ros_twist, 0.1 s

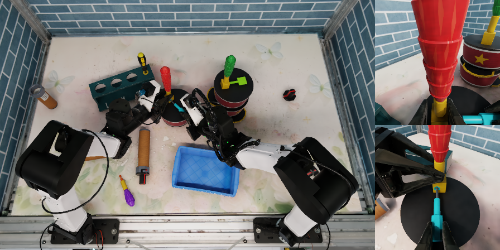R 359 2 85, 65 64 -41, 70 -71 0, 13. L 415 61 109, 70 -70 -14, -71 -70 0, 27. Camera 10 -12 845, 37 1 -93, 0 -100 -1

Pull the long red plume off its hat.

right_twist: {linear: {x: 0.000, y: 0.000, z: 0.000}, angular: {x: 0.00, y: 0.00, z: 0.00}}
right_gripper: {position: 0.000}
left_twist: {linear: {x: 0.000, y: 0.000, z: 0.000}, angular: {x: 0.01, y: 0.01, z: 0.05}}
left_gripper: {position: 0.020}
